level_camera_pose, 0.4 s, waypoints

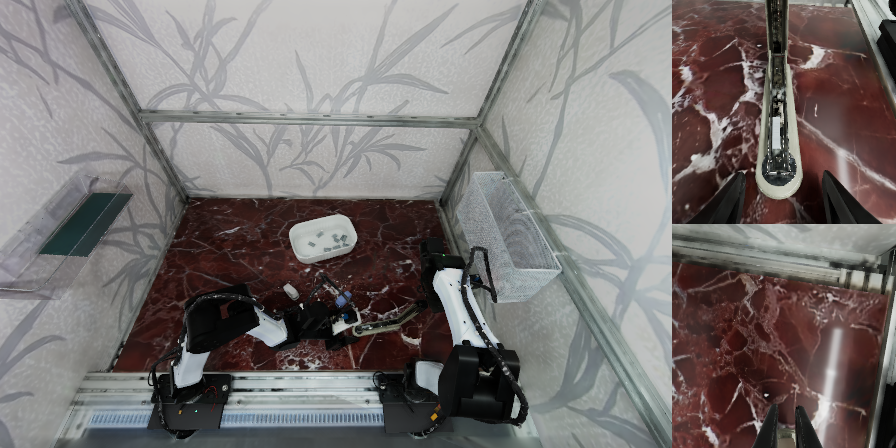R 325 765 334, 40 92 5, 16 -1 -99, 11. L 76 881 287, 86 50 14, 16 0 -99, 56. Camera 901, 2 78 63, 100 -3 0
R581691333540592505516499401011 L519720322586550514516500401056

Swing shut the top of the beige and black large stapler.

R581692333539592505516498401010 L520724322585551515518499402056
